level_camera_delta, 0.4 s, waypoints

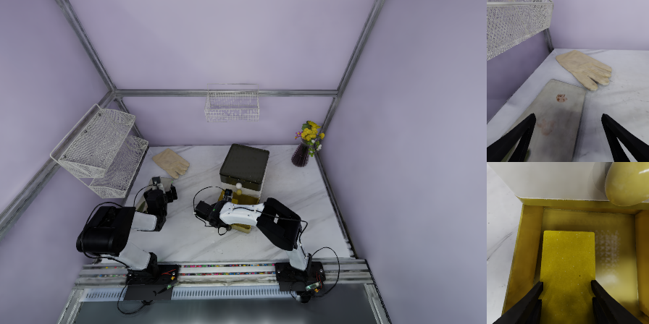R -71 845 375, 12 82 55, 98 1 -22, 56. L -413 816 486, -32 37 87, 95 11 30, 95. Camera 891, 1 77 63, 100 -1 0

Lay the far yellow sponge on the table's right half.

R494465484490510500460 L500500500
